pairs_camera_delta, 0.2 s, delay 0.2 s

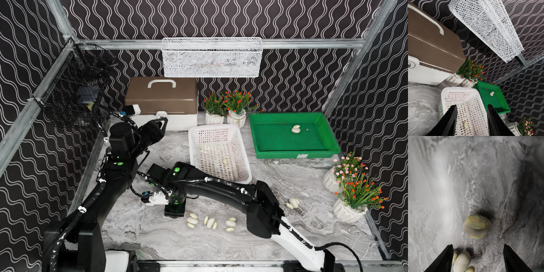R -107 263 845, -15 62 77, 2 -77 63, 60. L -148 -47 809, 48 -59 65, 65 -25 -71, 37. Camera 884, 0 -63 -78

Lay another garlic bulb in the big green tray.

R: position x=-11 y=+25 z=+28 rotation rx=-0.1 ry=+0.0 rz=+0.0 grip=+1 | L: position x=+0 y=+0 z=+0 grip=+1
